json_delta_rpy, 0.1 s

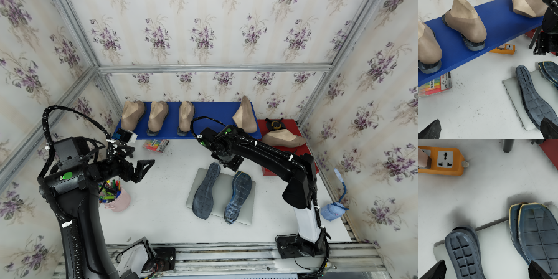R 328 -40 158, 33 -23 -92, -65 -75 -5, 78. L 262 280 322, 67 -55 -50, -62 -78 2, 95. Camera -74 83 789, 64 -6 -76, -8 -100 1

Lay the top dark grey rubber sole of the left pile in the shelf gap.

{"right": {"position": {"x": -8.2, "y": 14.6, "z": -8.1}, "rotation": {"roll": -1.8, "pitch": -1.2, "yaw": 2.2}, "grip": 0.82}}
